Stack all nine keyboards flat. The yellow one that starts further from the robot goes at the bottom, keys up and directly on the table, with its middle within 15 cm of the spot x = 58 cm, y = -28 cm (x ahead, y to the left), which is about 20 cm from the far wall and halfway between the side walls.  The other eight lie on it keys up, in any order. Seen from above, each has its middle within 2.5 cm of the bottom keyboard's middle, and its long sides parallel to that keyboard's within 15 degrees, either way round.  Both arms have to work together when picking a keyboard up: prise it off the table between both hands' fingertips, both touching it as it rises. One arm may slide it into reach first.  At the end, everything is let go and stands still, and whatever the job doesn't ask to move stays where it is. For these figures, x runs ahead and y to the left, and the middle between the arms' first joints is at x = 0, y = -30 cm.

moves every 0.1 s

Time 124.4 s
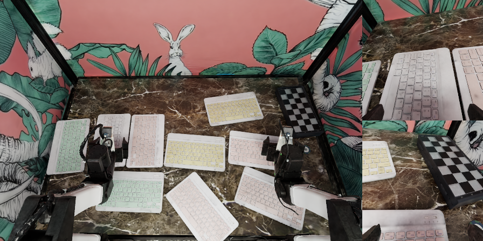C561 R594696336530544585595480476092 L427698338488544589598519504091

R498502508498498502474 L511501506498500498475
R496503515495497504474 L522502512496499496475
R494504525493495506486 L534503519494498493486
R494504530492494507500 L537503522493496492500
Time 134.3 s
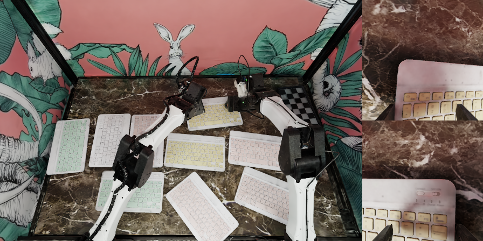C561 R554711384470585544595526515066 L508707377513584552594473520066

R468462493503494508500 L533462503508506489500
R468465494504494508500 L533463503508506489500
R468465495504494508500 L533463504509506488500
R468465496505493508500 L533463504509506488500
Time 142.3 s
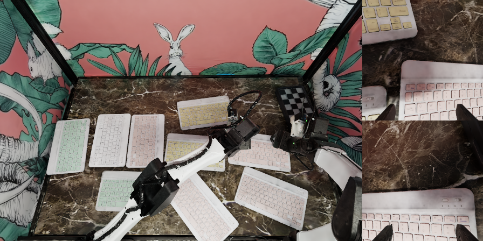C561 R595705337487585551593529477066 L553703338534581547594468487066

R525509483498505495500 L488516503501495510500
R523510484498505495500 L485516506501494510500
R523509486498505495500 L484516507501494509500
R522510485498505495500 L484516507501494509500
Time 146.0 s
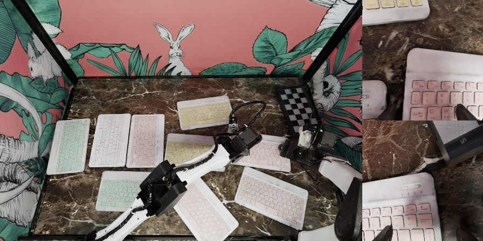C561 R604711330494586550592524470066 L552713337524584548597477490066

R494517489493499503500 L493527490494501505500
R494518487493499503500 L491532488493501506500
R493519486492499503500 L491532489493501506500
R493520484491499504500 L491532489493501506500
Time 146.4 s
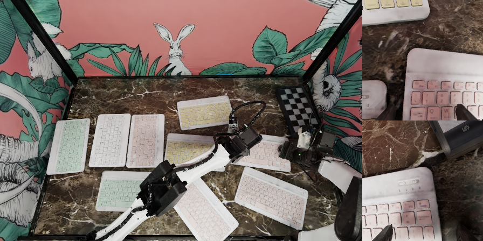C561 R604713329494587549592524470066 L552713337524584548597477490066

R487518487492499503500 L497530488493502505500
R481517489492499503500 L503529486493503503500
R477516489493498505500 L509526485493503501500
R475515489493497507500 L512522484493504499500
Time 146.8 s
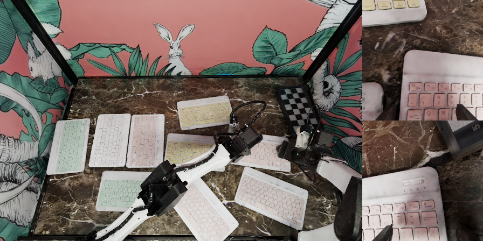C561 R602713330494587549593523470066 L553713337526584549597476490066

R475514488493496509500 L515519482494505498500
R474513488494496510500 L517516481494506497500
R474512489494495511500 L520513481495506496500
R472512489494494511500 L523510481495507494500
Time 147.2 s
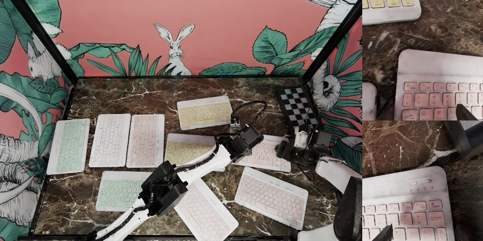C561 R601713330492587549592525471066 L554712337527583548596475490066

R474505495497494510500 L526497485498506492500
R476498501500494509500 L530485489501506490500
R476489503501494509500 L530475490501506490500
R476481504502493509500 L531465491502506489500
R476469505502493509500 L531454491502506489500
R477460506502494509500 L531446491502506489500
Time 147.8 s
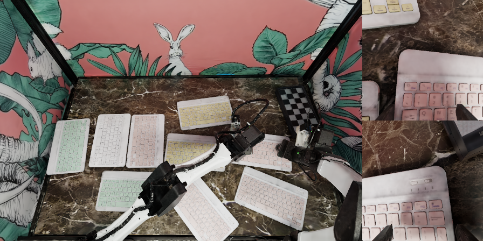C561 R601708330492586550592525471066 L554708337526584548596476490066

R477468505502493509500 L531453491502506488500
R476482502500493509500 L530465490502506488500
R474496497498493510500 L529480487501507489500
R474500497498493510500 L529481487501507489500
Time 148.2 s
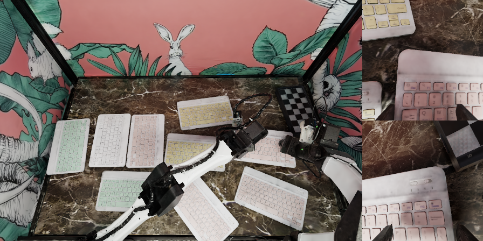C561 R601702331493585552593525472066 L555703338526583549596475490066

R475498500499493510500 L529481487501507489500
R475498501500493509500 L530480488501506489500
R476497502500493509500 L529480488501506489500
R476497502500493509500 L529479489501506489500
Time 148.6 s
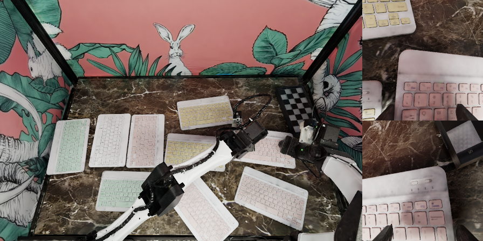C561 R601703331492586550592525471066 L555703337526583549596476490066

R476497503500493509500 L529479489501506489500
R477497503501494509500 L529480489501506489500
R477497503501494509500 L529480489501506489500
R477497503501494509500 L529480489501506489500
R473492504501493509500 L526474489501506489500
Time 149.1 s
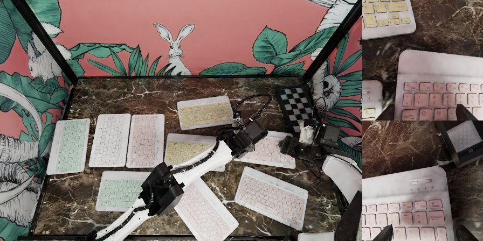C561 R601703330492586550592525471066 L555703337526583549596476490066

R470486504501492509500 L523468488501505488500
R463483505502491510500 L519464487501504488500
R458481505502490510500 L517459487502503486500
R451483504502489511500 L514452488503502484500
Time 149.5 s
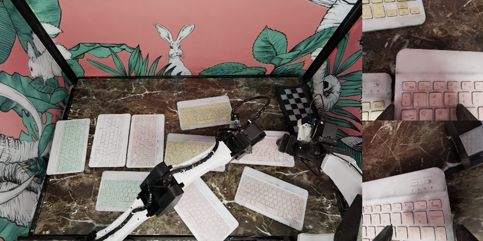C561 R597699332490586550593525475066 L551706335522586546598480491066

R449485503501488511500 L515445491504502481500
R446487503500488512500 L516441496506501478500
R444488503499488512500 L518440501508500476500
R439488504499488512500 L516441506509499475500
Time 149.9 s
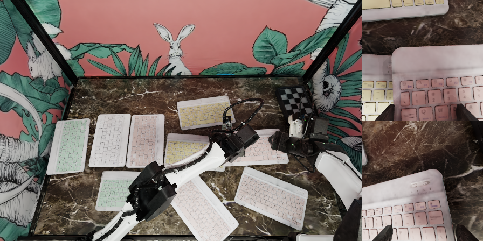C561 R588696334487585550595526481066 L542703331518588544598482496066

R436489505499487513500 L515441509510499475500
R432491508499486513500 L512443513511499475500
R429492511498486513500 L509445517511498475500
R437496509498487513500 L516448517512499476500
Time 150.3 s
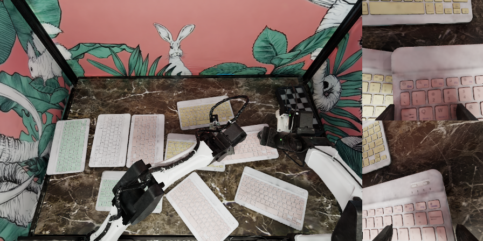C561 R577693338483585550596526488066 L531701332516588545598481503066

R437499511497487512500 L516451522512500476500
R436500513497487512500 L516452526513500477500
R430499518497486512500 L511453530513499477500
R429500521498486512500 L510453535513499477500
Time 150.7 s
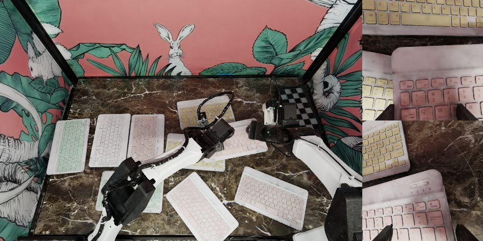C561 R567693345480585549596526494066 L522701335513588546598480510066

R430501522497487512500 L512455538514501478500
R432502522497487512500 L514457540514502478500
R433505523496487512500 L517460544514503479500
R435506523496487512500 L520461545514504479500
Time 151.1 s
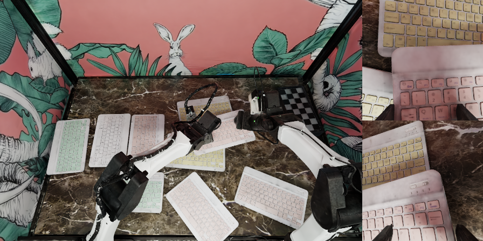C561 R557693356477584549596527499066 L512702344511587548597480516066

R436508524495488511500 L522463547514505480500
R439513524495488511500 L526468550513506480500
R440517523494488511500 L528474554513507481500
R443519518493489510500 L531477554513507482500
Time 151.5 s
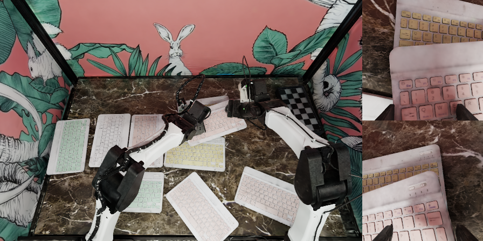C561 R550695370475583549596527502066 L506703354510587549596478519066

R446522518493489509500 L531480554512507483500
R449523516493490509500 L530482553512507485500
R451523513493490508500 L530482550512508486500
R455526505492491507500 L529484541511508487500
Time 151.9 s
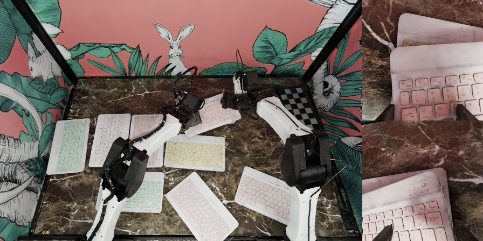C561 R547699382475583550596527503066 L503708365510586550595477520066

R459527499492492507500 L528484534510508488500
R461527495492492506500 L528484530510507488500
R462525494493492506500 L527482528510506488500
R463522493493492506500 L527480525510506488500
